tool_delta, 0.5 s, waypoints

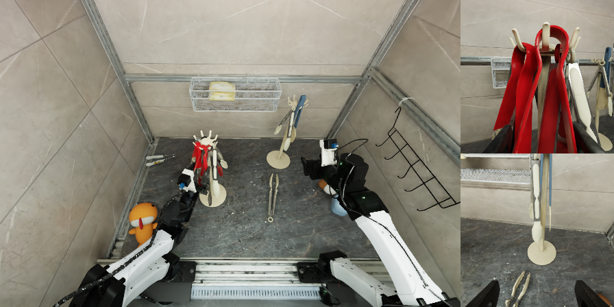R 321 555 445, -16 35 92, 98 0 17, 74. L -107 568 407, 30 -33 90, 95 0 -31, 57. Camera 885, 1 77 64, 100 -1 0

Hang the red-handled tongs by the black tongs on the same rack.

R500499500502500500501 L508504500497505500501
